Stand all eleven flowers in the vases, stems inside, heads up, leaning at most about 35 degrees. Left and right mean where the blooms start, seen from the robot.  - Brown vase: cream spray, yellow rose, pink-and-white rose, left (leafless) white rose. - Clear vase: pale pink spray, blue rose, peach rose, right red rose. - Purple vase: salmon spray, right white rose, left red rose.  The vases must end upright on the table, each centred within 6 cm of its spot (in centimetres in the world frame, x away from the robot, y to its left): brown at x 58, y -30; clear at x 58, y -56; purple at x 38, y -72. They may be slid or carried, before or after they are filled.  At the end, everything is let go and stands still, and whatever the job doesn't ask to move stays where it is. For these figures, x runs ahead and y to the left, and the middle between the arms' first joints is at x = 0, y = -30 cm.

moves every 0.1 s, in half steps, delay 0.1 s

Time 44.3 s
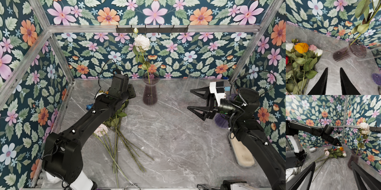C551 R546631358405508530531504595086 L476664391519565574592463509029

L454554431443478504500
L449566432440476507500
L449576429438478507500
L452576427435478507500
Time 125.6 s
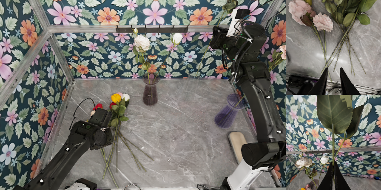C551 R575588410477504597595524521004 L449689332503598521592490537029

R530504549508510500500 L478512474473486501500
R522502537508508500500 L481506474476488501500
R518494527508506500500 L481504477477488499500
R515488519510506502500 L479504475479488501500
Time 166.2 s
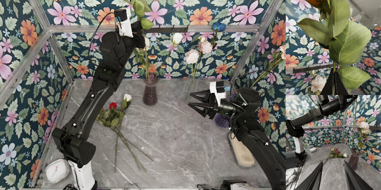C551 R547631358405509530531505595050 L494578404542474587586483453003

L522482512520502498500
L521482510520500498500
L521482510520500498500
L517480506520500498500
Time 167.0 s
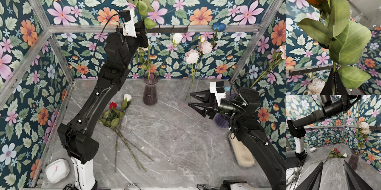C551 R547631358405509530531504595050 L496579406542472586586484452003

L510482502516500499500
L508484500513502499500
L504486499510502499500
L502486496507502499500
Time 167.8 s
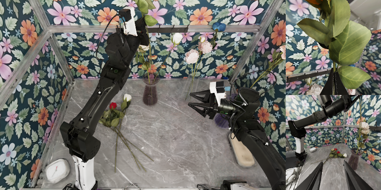C551 R547631358405509530531504595050 L497576406542465584586486451003

L504506502
L503506503
L501506501
L501506501
L501508501
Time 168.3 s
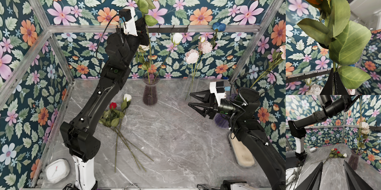C551 R547631358405509530531504595050 L497576406542465584586486451003

L500506503
L500506503
L500506503
L500506503
L501504501
hold
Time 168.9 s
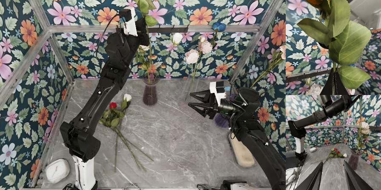C551 R547631358405509530531504595050 L497576406542465584586486451003

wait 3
L509522495
L519542491
L520566489
L509556480504498496500
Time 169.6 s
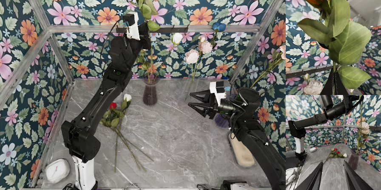C551 R547631358405509530531504595050 L501585408545471584585486450003

L482532476512494489500
L462510475515492483500
L455502476517492481500
L454506480516492479500
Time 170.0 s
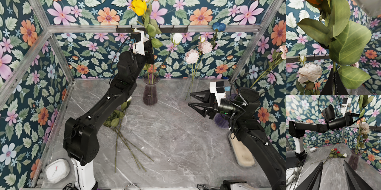C551 R547631358405509530531504595050 L504605409545477586586485451003

L455516485513494479500
L454526489510494479500
L455536490508496479500
L455538490506496478500
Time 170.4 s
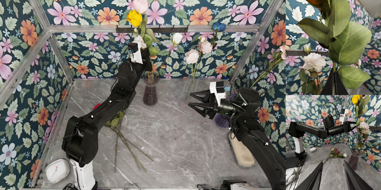C551 R547631358405509530531504595050 L501614410542474587586481453003

L458536490508496476500
L461538491508496476500
L465544492508498479500
L469554496506498480500
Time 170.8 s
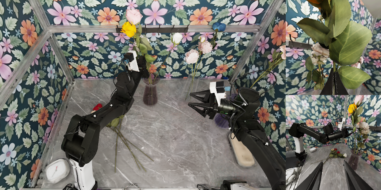C551 R547631358405509530531504595050 L497624409539472588586476454003

L476542501505498485500
L479540501502498487500
L477532499503498489500
L476532498505498487500
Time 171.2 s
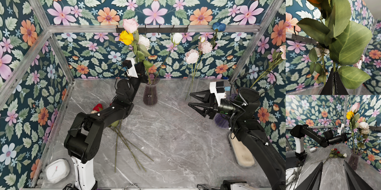C551 R547631358405509530531504595050 L495632409537469588584472454003

L479528501502498490500
L480528502500498492500
L480520500502496493500
L480520500503496492500
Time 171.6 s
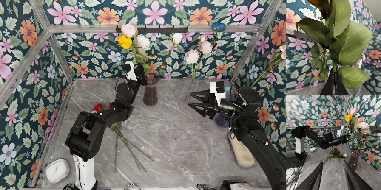C551 R547631358405509530531504595050 L494636409537469587583470454003

L480526502502496493500
L482528504500496494500
L480524502500496494500
L479522501500496494500
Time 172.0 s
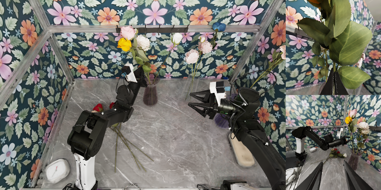C551 R547631358405509530531504595050 L494639409537468587583469454003

L479518501500496494500
L480516502
L483514502
L483514502
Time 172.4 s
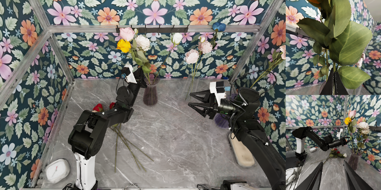C551 R547631358405509530531504595050 L494640409536467587583468454003

L483512502
L483512502
L486512502
L489506503
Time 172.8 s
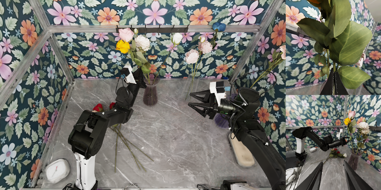C551 R547631358405509530531504595050 L493641409535467588583467455003

L496502501
L497498500
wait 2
L500502500501500501509
L503508500
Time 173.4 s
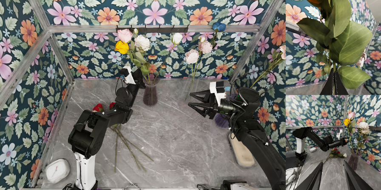C551 R547631358405509530531504595050 L492642409535467588583466455003

L504512502
L504516502
L506516500
L506518500
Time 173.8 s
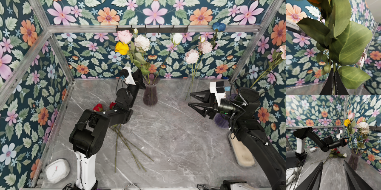C551 R547631358405509530531504595050 L492643409534466588583466455003

L508522500
L510528502
L511530503
L514534503496500504500
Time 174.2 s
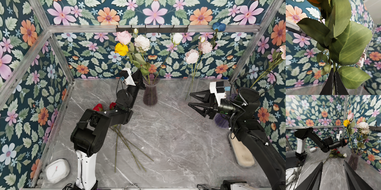C551 R547631358405509530531504595050 L492644409534464587582466454003

L515538505494500506500
L515540505493500507500
L515544507491500508500
L517550509491500508500
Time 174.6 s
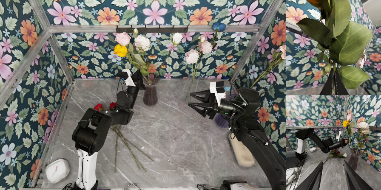C551 R547631358405509530531504595050 L491644409533461586582466454003

L518552508488500508500
L520556509487500510500
L521560510486500511500
L524562511486500511500
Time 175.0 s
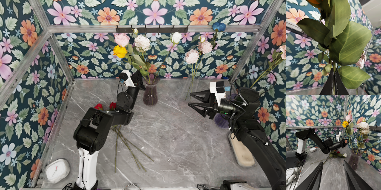C551 R547631358405509530531504595050 L491645409531459586582465454004

L527568511484502512500
L528572512483502514500
L531574512483502514500
L531572512481502515500
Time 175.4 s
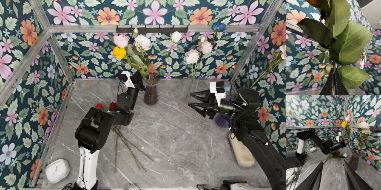C551 R547631358405509530531504595050 L490645409530457585581465453004

L531572515478502515500
L531570515477502516500
L531570515477502516500
L531570515477502516500
L531570515477502516500
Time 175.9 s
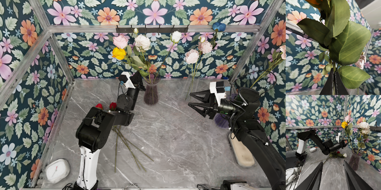C551 R547631358405509530531504595050 L491646408530456585581465453004

L529568516477502516500
L526568516478504515500
L522564518478504515500
L519564517478504515500
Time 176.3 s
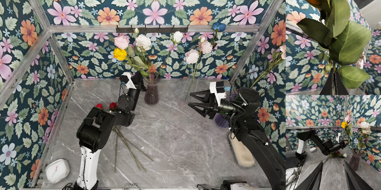C551 R547631358405509530531504595050 L492646408530455584582466453004

L518564519478504515500
L519564520478504515500
L518564519478504515514
L518564519478504515500
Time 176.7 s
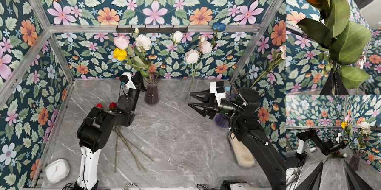C551 R547631358405509530531504595050 L492647408530457585582466454006

L517550515483504511496
L500478500501500499495
L487430493517498489496
L483424491520496489500
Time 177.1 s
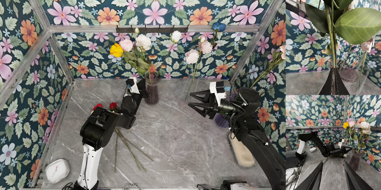C551 R547631358405509530531504595050 L496664411536477590584467458006

L485424490520498489500
L488426490520498489505
L490438493516498490505
L493464496510498493505
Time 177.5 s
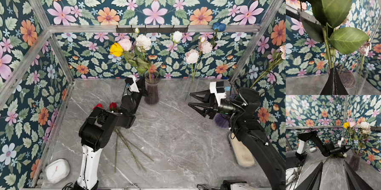C551 R547631358405509530531504595050 L496658410536470589583467456003

L496492498
L497510503
L498514504
L498514504
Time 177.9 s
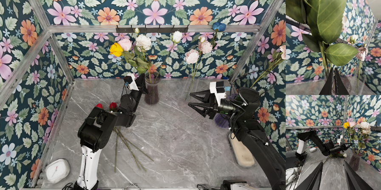C551 R547631358405509530531504595050 L495653410535465587583467454005

L500514503
L500514503
L503514503
L503514503
L503512503
L500512503
L500512503
L501512501
L503512503
L501512501
L501510501
L501508501
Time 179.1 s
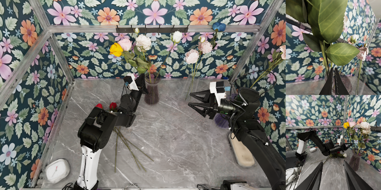C551 R547631358405509530531504595050 L495654410534466588583467455005

L501508501
L500508500
L500506500
L500506500
L500506500
L500506500
L500506500
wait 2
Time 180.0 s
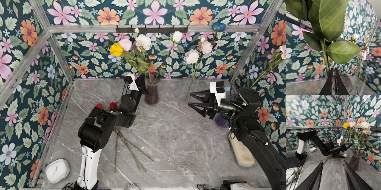C551 R547631358405509530531504595050 L495655410534467588583467455005

hold
hold
L491496473500500500525
L480492447500500500525
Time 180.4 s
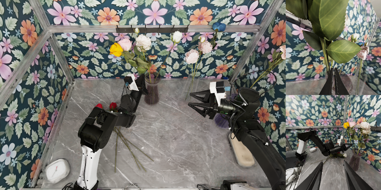C551 R547631358405509530531504595050 L495655410534468588583467455010

L471482423503500497513
L464438410513500493500
L463416406514498489500
L463422403509496489500
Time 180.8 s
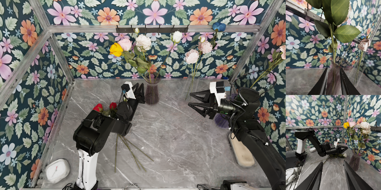C551 R547631358405509530531504595050 L490663400535477591585467459029

L462448417493492487500
L464472433478486488500
L466496455464484488500
L468518469454482489500
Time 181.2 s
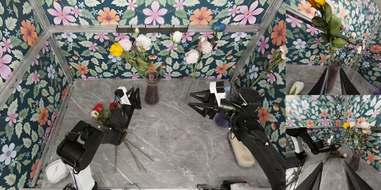C551 R547631358405509530531504595050 L485656386530481594585460465029

L468536478448480492500
L468550478442480494500
L468556475441480496500
L465554472441480496500
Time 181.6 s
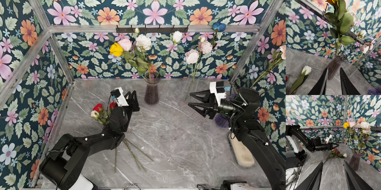C551 R547631358405509530531504595050 L481660383522501598585451481029

L468548472442480494500
L468536472444480493500
L470528471445478492500
L467528468446478493500
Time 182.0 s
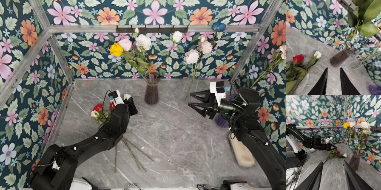C551 R547631358405509530531504595050 L477668379514529595584446504029

L466530464445478494500
L466532461445480494500
L461530459445478494500
L463530458445480492500
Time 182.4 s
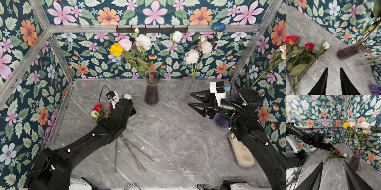C551 R547631358405509530531504595050 L474673375507553585582448526029

L461536459444480493500
L463542458441480493500
L466544455439480494500
L466542452439482494500
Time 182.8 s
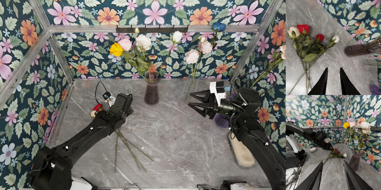C551 R547631358405509530531504595050 L469678371502572569576455546029

L466538450441482493500
L466538450441482493500
L467536448441482493500
L469534447441482493500
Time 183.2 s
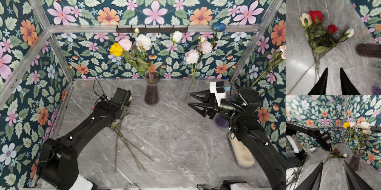C551 R547631358405509530531504595050 L465684368499588547570467563029

L470530445444482493500
L474524447448484494500
L479516451453486495500
L484506460466492496500
